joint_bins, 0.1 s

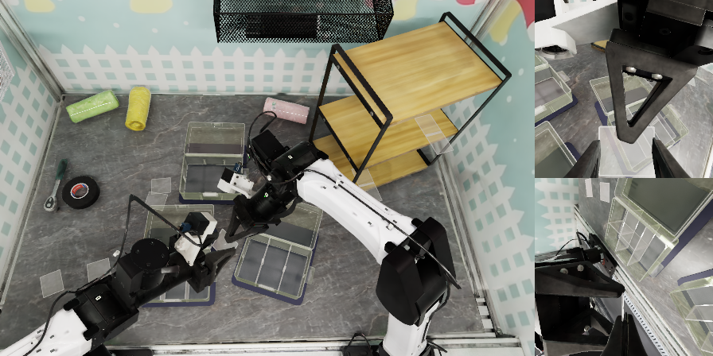R joints 37 112 96 -67 -50 11, 232 36 174, -40 66 -64, 30 -57 -77, 1. L joints -47 54 26 3 7 -10, 214 57 169, 55 -72 -42, -72 -66 20, 47. Camera -5 -3 863, 47 -5 -88, -2 -100 4

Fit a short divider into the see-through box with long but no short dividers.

128 128 128 128 127 128 0 128 128 128 127 128 127 176
